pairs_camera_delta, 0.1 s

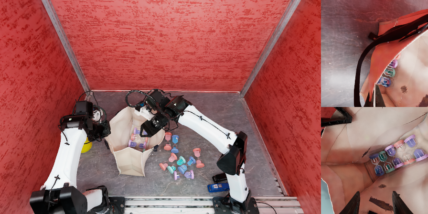R -69 116 742, -57 53 63, 53 -35 77, 48. L -250 121 776, 22 25 94, 92 -36 -12, 2. Camera 888, 2 -63 -77

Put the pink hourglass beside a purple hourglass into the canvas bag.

R: position x=+72 y=-15 z=-21 rotation rx=-3.0 ry=+10.0 rz=+5.9 grip=+7 | L: position x=+0 y=+0 z=+0 rotation rx=+0.0 ry=-0.1 rz=+0.1 grip=-2
